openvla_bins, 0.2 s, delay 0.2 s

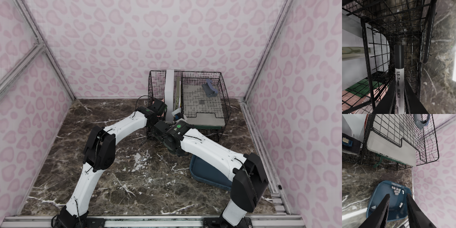R 110 100 789, 51 -5 86, 77 -41 -49, 30. L -42 95 1012, 30 38 88, -2 92 -39, 16. Camera 879, 1 -65 -76

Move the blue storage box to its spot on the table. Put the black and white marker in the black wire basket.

131 96 136 135 128 108 88 129 128 128 128 128 128 0
